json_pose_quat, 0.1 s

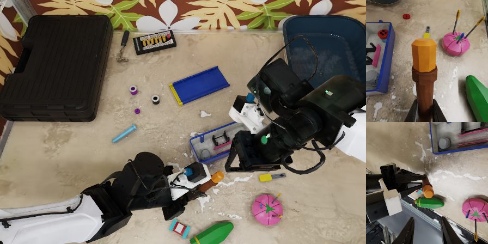R 204 -59 171, -13 46 -88, 22 -85 -47, 35. L 187 18 56, 24 -78 -58, -95 -32 5, 18. Camera 18 24 703, 47 5 -88, 3 -100 -4
{"right": {"position": [0.204, -0.059, 0.171], "rotation": [0.242, -0.962, -0.124, 0.034], "gripper": 0.035}, "left": {"position": [0.187, 0.018, 0.056], "rotation": [0.285, 0.728, -0.509, 0.361], "gripper": 0.018}}

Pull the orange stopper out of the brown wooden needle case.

{"right": {"gripper": 0.034}, "left": {"position": [0.191, 0.002, 0.081], "rotation": [0.303, 0.690, -0.524, 0.396], "gripper": 0.005}}
